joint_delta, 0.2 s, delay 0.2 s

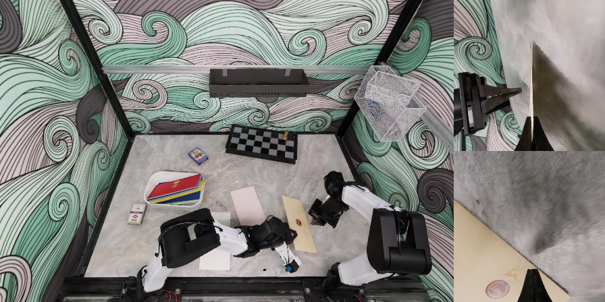R joints -5 88 47 -52 -12 33, 229 -290 31, -1 21 -98, -62 -76 -16, 0. L joints -70 119 58 31 0 96, 175 -197 50, 29 -82 -49, -5 50 -87, 1. Camera -128 53 884, 65 0 -76, -1 -100 0

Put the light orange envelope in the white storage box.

R435482594360442365517 L495462496458473499499
